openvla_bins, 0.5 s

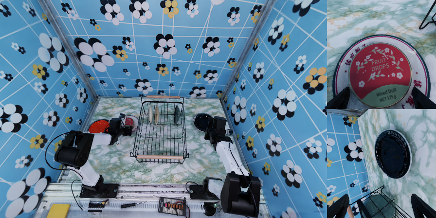R 299 110 870, 12 -18 98, -12 97 19, 92. L -280 133 996, 12 -14 98, 99 13 -10, 93. Camera 901, 1 -63 -77

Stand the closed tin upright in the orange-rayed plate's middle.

128 128 128 128 128 128 255 126 99 64 129 129 129 255
